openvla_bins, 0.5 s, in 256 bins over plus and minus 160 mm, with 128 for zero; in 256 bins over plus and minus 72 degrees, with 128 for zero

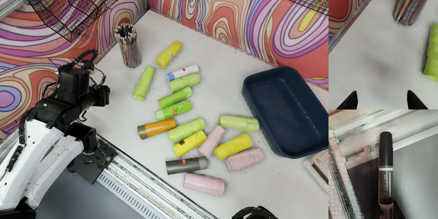R 352 603 483, 29 71 64, -83 53 -21, 16. L -242 -72 666, 6 -34 94, 100 5 -4, 59. Camera 699, -1 -39 -92

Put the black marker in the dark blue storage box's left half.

118 99 97 127 129 127 0 128 128 128 128 128 128 167
